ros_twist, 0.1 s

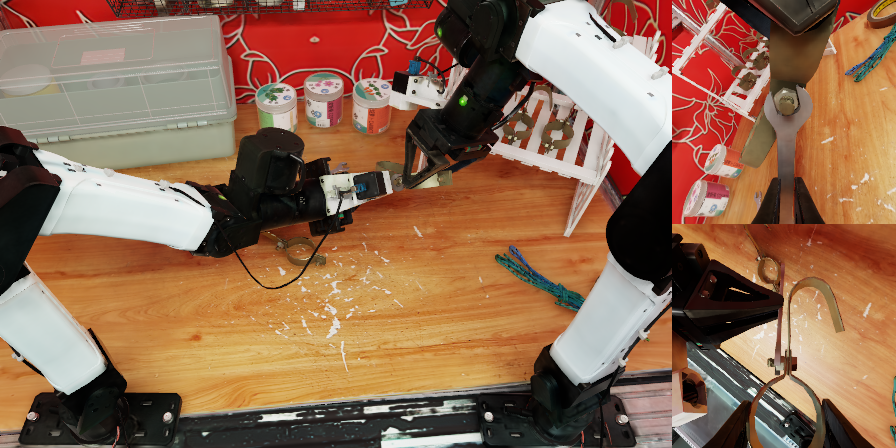R 243 -125 233, -5 38 -92, 55 -76 -34, 50. L 277 -51 170, 52 -79 -33, -73 -21 -65, 10. Camera -254 -4 708, 65 -1 -76, 0 -100 1

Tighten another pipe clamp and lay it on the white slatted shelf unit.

right_twist: {linear: {x: 0.000, y: 0.000, z: 0.000}, angular: {x: 0.00, y: 0.00, z: 0.00}}
right_gripper: {position: 0.007}
left_twist: {linear: {x: 0.016, y: 0.002, z: 0.019}, angular: {x: 0.27, y: -0.44, z: -0.19}}
left_gripper: {position: 0.000}
